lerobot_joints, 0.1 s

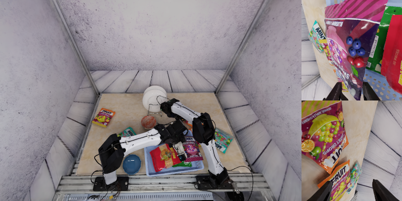R joints 34 133 113 -88 53 21, 405 -206 117, 27 -77 -57, 21 -53 82, 60. L joints -63 103 82 -35 9 105, 191 -122 144, 13 -57 -81, -12 81 -58, 30. Camera -125 68 900, 66 0 -75, -1 -100 -1
{"right_j1.pos": 33.5, "right_j2.pos": 132.7, "right_j3.pos": 112.6, "right_j4.pos": -88.2, "right_j5.pos": 53.2, "right_j6.pos": 21.2, "right_grip.pos": 70, "left_j1.pos": -63.0, "left_j2.pos": 103.0, "left_j3.pos": 82.1, "left_j4.pos": -34.5, "left_j5.pos": 8.7, "left_j6.pos": 104.7, "left_grip.pos": 35}

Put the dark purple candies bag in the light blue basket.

{"right_j1.pos": 35.0, "right_j2.pos": 131.6, "right_j3.pos": 104.3, "right_j4.pos": -77.3, "right_j5.pos": 55.8, "right_j6.pos": 16.6, "right_grip.pos": 70, "left_j1.pos": -62.5, "left_j2.pos": 102.9, "left_j3.pos": 78.9, "left_j4.pos": -38.0, "left_j5.pos": 7.4, "left_j6.pos": 102.7, "left_grip.pos": 53}
